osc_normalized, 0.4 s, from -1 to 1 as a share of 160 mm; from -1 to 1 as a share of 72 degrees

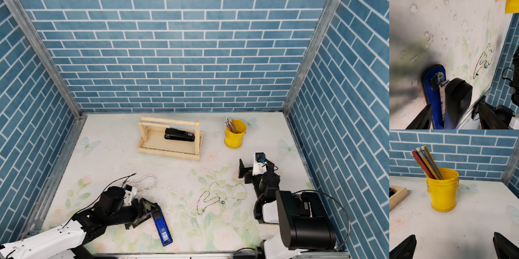R 362 -309 109, 98 5 -19, 6 -100 6, 93. L 175 94 54, 31 -72 -62, 26 -57 78, 55. Camera -123 -66 884, 65 -1 -76, -1 -100 0

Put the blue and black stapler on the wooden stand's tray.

[0.000, 0.000, 0.000, 0.000, 0.000, 0.000, -1.00, -0.002, -0.002, 0.000, 0.000, 0.000, 0.000, -0.17]
